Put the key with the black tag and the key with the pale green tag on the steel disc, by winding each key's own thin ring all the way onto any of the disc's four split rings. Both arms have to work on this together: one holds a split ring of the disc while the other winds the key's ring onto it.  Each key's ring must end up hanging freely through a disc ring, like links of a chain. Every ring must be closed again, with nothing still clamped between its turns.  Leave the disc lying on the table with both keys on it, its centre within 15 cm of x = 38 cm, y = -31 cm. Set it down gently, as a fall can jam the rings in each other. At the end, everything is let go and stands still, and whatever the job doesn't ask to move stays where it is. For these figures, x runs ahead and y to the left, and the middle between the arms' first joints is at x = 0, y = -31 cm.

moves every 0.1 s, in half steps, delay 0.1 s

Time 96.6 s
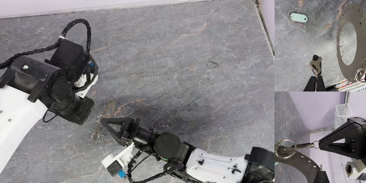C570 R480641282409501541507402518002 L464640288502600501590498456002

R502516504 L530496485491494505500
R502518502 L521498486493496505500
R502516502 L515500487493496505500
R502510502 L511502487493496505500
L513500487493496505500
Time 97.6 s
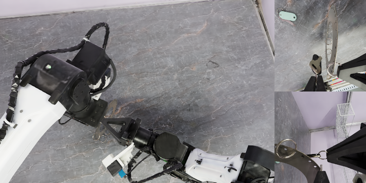C570 R480643282409502542506402517002 L472639285501600498591499458002

L503502492496498504500
L499502494496498504500
L499502494496498504500
L499504494496498504500
L499504494496498504500
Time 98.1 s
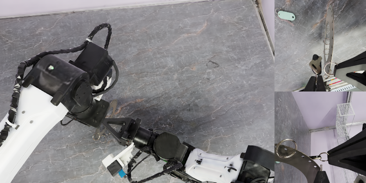C570 R480643282409502542506402517002 L473639285500600498591499458002

L499504494
L498502496
hold
hold
hold
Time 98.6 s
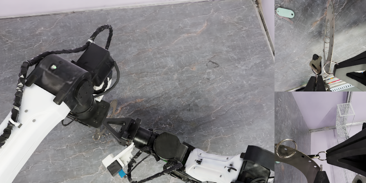C570 R480643282409502542506402517002 L473639284499600496591499459002

hold
R496494500
R494488497 L500500502
R492486499
R488484503
R487484505
R485482505
R485482505
R485486505
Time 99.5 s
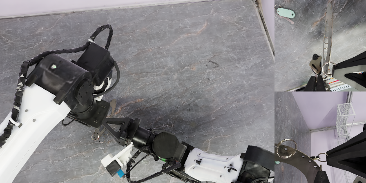C570 R480642282409502542505402518002 L473639284499600496591499459002

R485488505
R485490505
R485492505
R488496503
R490498503
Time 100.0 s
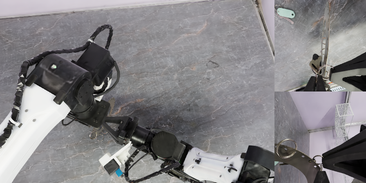C570 R479641283409501542507402517002 L473639284499600496591499459002

R490500501
R490498501
R492498501
R496498502
hold
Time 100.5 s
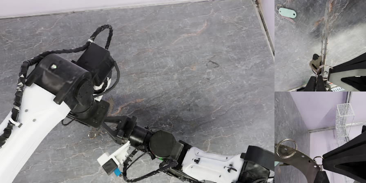C570 R478641283409502542506402517002 L472639284498600497591501459002

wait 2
R500496500
R500496500
R500496500
R500500498
R500504498
R500508498
R500510496
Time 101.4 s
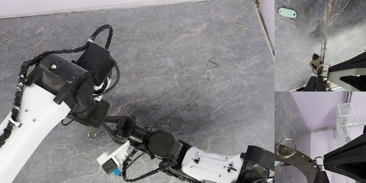C570 R477642283409503542505402518002 L472639284498600497591501459002

R500510496
R501512494
R501516494
R501518492
R503518492
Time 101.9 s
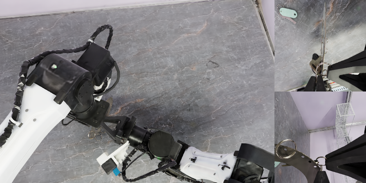C570 R477642283409501542507402517002 L472639285497600497591501459002

R503518492
R503518492
R503518492
R503518492
R503518492
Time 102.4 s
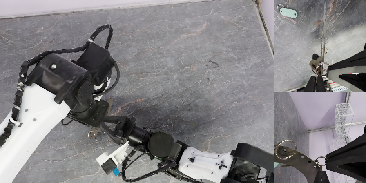C570 R477642283409500542508402517002 L472639285497600497591501459002

R503518494
R503518494
R502516496
R502516498499498494499
R500516498499498494499
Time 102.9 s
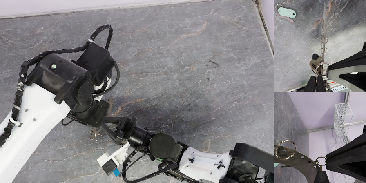C570 R477642283410499543509402516002 L472639284498600496591500459002

R500516498499498494499
R500516498499498494499
R500516498499498494499
R500516498
R500516498
R500516498
R500514498
R500514500
R502514500
R502514500
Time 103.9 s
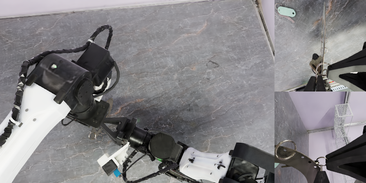C570 R477643283409499542508402516002 L472639284498600495591500459002

R502514500
R502514500
R504514498496500498499
R506514499
R506516497494500497499 L498498500504500500500
R506514497494500497499 L496498502
R506514497494502497499 L496498504
R506512499492502499499 L494494503510500497500
